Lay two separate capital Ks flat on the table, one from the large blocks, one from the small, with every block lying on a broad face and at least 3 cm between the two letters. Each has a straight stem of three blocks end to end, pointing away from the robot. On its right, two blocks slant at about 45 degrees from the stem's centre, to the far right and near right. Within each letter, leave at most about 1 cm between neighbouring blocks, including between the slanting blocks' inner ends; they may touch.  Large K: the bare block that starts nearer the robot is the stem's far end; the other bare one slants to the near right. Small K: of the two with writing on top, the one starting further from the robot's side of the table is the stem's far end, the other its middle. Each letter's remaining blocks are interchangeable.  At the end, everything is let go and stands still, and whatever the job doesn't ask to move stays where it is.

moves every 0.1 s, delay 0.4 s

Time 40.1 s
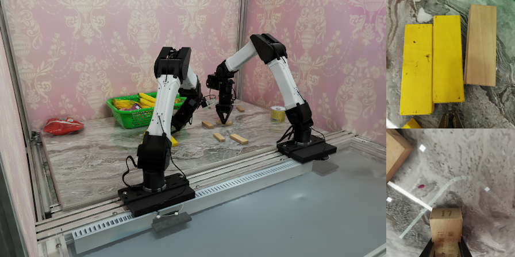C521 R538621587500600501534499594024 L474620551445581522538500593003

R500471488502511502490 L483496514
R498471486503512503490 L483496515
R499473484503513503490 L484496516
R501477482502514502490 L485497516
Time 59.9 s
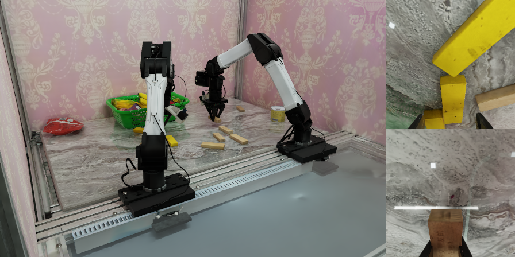C521 R527615579501600500586499550024 L466613545484599501458494410048

R502519500 L497506501
R501515501 L498505500
R501514501 L498505499
R502513500 L498505498
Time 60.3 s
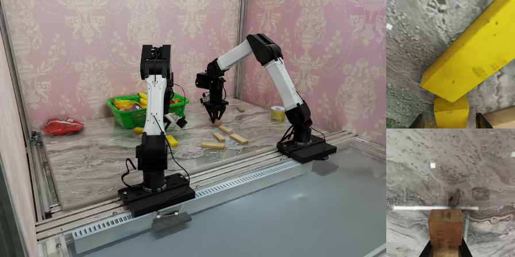C521 R527618578501600500586499551024 L465620545484599500458493410048

R503513499 L498505498
R503513499 L498504498
R503513499 L498502499
R503511499498501498521 L499501500500500500469
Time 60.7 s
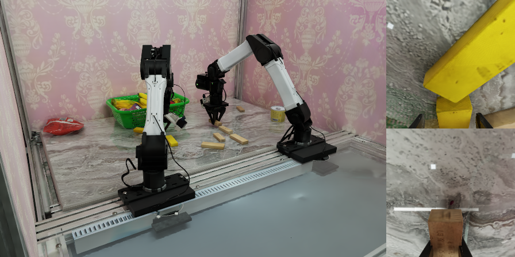C521 R527619578500600501586499551024 L465620545484599501458494410048

R502506499499501499521 L500500500500500500469
R500501500500501500515 L500500500500500500483
L501500500500500499489
L501500500500500499489
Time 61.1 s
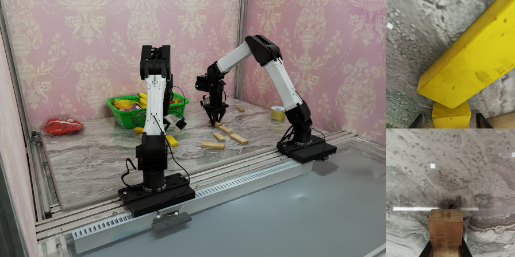C521 R527622578501600500586499550026 L464621545484599500458494410041

L501500500500500499489
R499480499 L501480500
R499460499 L501460500
R502457503 L502457499500494499490
R503457508502501503500 L504461499501488500490
R508464512503502503500 L508470493501481499490
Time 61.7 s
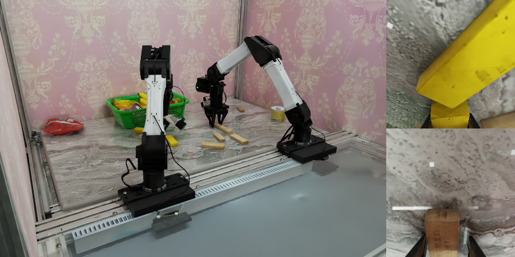C521 R528623578502600499587498550043 L464621545484599500458494410029

R514469516503503503500 L511474489500475499490
R514472521504503503500 L514475490501471500490
R513473523505502503500 L517475492502469500490
R512473524506501503500 L520478492502469499490
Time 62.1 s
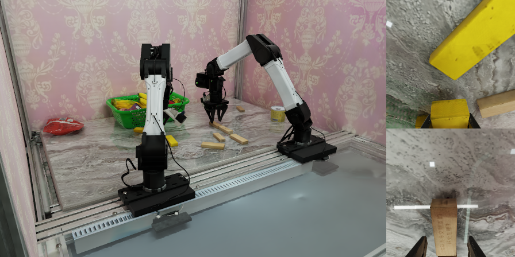C521 R528617579502600499587498549043 L464615546484599499462493408029

R511473525506501504500 L521480490502469499490
R512473526507501504500 L520482490502468499490
R512473527507501504500 L520483490502468499490
R511474528508501504500 L520483491503468499490
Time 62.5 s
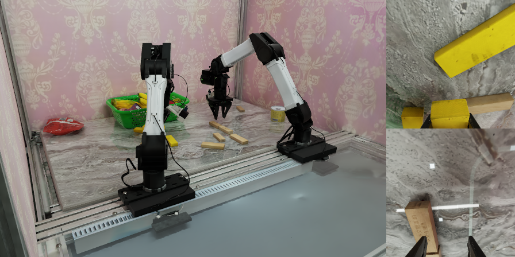C521 R533615584502600500590498543043 L466611543484599494487492401029

R509474529508501504500 L521483492503468499490
R509475529509501504500 L521483492503468499490
R509476530509501504500 L521483491503468499490
R510478529508501504500 L521483491503468499490
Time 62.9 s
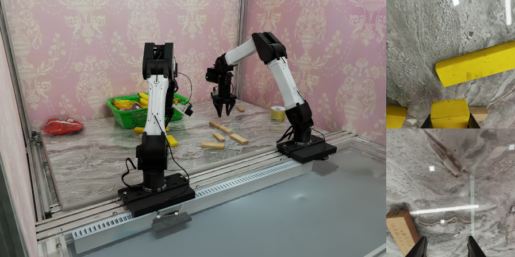C521 R538614591501600501592498539043 L470610540486598489515491402029

R510478530508501504500 L521483490503468499490
R510480531508501503500 L521483489502467499490
R510482530508501503500 L521483488502467499490
R511485529507501502500 L522482489503468499490
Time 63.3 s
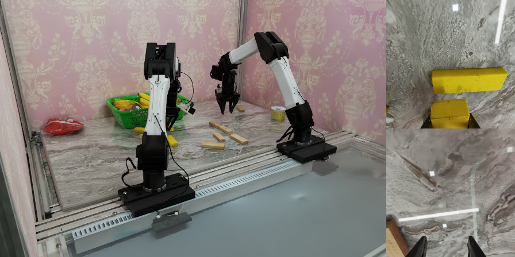C521 R543613597500600504594499535043 L475610538489598486543492410029

R512488528507501502500 L522483489503468500490
R512490529507501501500 L522483490504468500490
R512492529506501501500 L521483492504468499490
R511493530506501501500 L520484493505468499490
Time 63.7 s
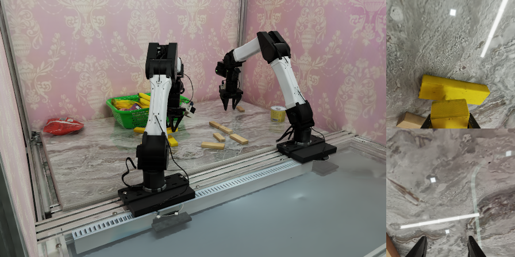C521 R547610605497600509595500531043 L479611535493598483567492426029

R512494529506501501500 L520485495505467499490
R512495529506501501500 L521486496506468499490
R512494529506501500500 L522487497506468499490
R512494530506501500500 L522488497506468499490
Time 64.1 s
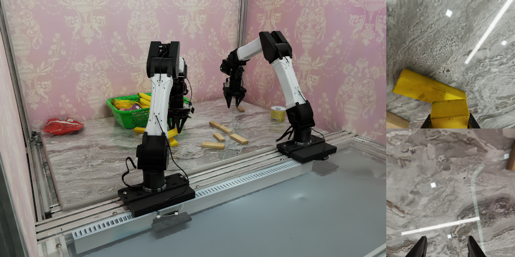C521 R551609611497599512596500527043 L484611531497598480585492448029

R512494530506501500500 L521488498506468499490
R513495529506501501500 L520489499506468499490
R513495529506502501500 L520490499506468500490
R513495529506502500500 L520491500506468500490
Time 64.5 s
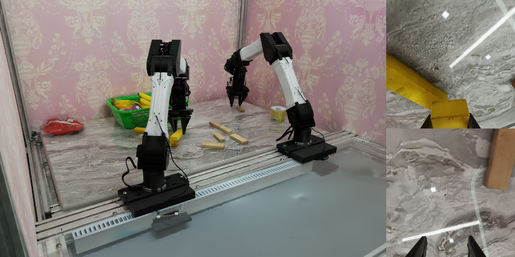C521 R556610618496599515597500524043 L488612528502598480597493475029

R511495529506501500500 L519492500506469499490
R507494523505500500500 L515490503506476499490
R507495520505500500500 L512491505506479499490
R506494518504500500500 L510491506507481499490
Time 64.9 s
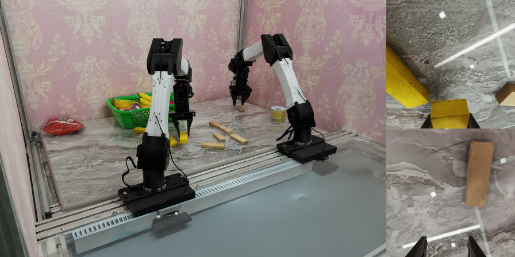C521 R560611625496598519598500520043 L493613526506598481600495504029

R506494518505500500500 L510491504506483499490
R506494518505500500500 L510490504506485499490
R505494514504499500500 L509488506506488499490
R504496515504499500500 L508489506506489499490
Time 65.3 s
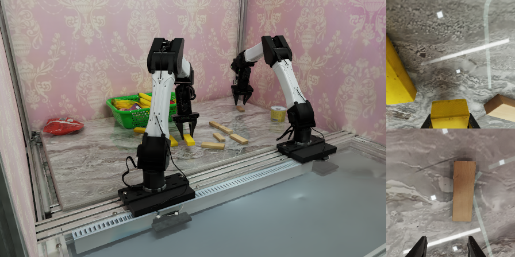C521 R563612630496598521599500517043 L495615524509598484596496526029

R503497515504499500500 L507490505505488499490
R503497516504500500500 L506491505505488499490
R502496514504499500500 L506489505505490499490
R501494512504499500500 L505487506506494499490
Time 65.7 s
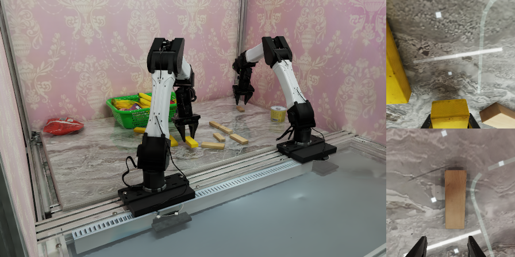C521 R565612633496597522599500516043 L496617524510598486592496539029

R500492510504499500500 L505486506506496499490
R500492509504499500500 L505485505505498499490
R500492509503499499500 L505485505505498499490
R500492508503499499500 L505485504505498499490
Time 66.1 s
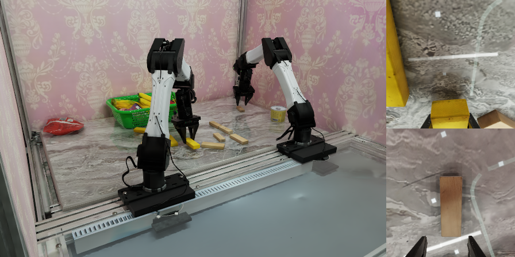C521 R566614635496597523599500515043 L497618524511598487588497547029

R501493507503499499500 L504487504504499499490
R501497503 L503492502
R501499501 L502498501
L501501500
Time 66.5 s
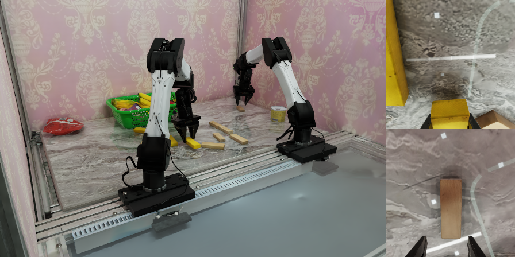C521 R565613636496597524599500515043 L497618524511599489587496549029

hold
hold
hold
R500509506 L501508500
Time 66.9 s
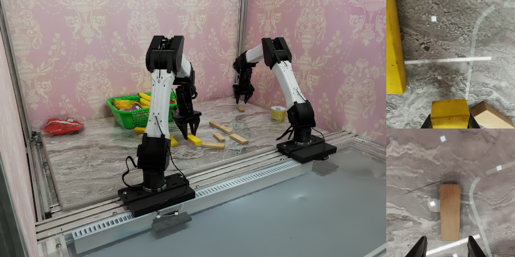C521 R565612637497597526599499516043 L498615525512599492587493549029

R500520512501500501500 L502514499
R500527512 L502519499
R500531509 L501524498
R498523505 L500523498
R497517502 L500522499
R498512499 L501517502
